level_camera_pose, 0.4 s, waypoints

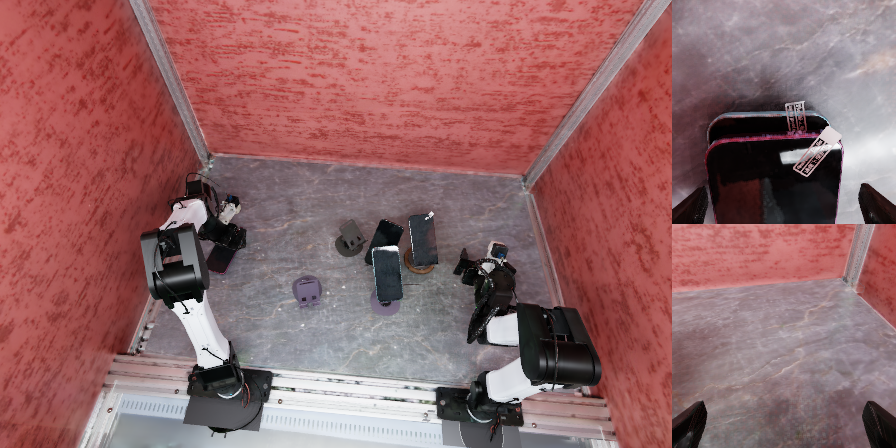R 419 872 454, 24 27 93, 97 1 -25, 95. L -312 935 536, 16 97 19, 94 -9 -34, 94. Camera 961, 1 84 54, 100 -1 0
R605718364524527593597501475095 L422734384516597519594491466094

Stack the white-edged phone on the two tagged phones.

L422727384515597518594492466095
